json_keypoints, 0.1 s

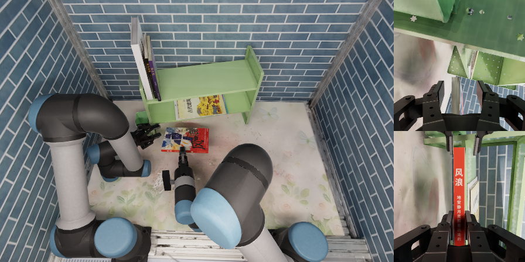R 339 113 158, 95 12 -28, 28 0 96, 13. L 459 240 133, 54 -82 -19, 27 -4 96, 43. Camera -113 29 1000, 55 3 -83, 2 -100 -2
{"right": {"points": [224.3, 98.5, 191.0, 334.2, 112.6, 141.9, 343.4, 112.6, 174.0]}, "left": {"points": [394.0, 338.2, 156.3, 467.6, 238.6, 163.5, 450.3, 241.3, 103.2]}}

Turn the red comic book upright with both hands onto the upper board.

{"right": {"points": [224.7, 106.7, 192.5, 337.1, 118.9, 151.2, 342.4, 118.8, 170.5]}, "left": {"points": [394.4, 339.4, 154.0, 467.9, 239.8, 162.7, 450.9, 241.9, 102.1]}}
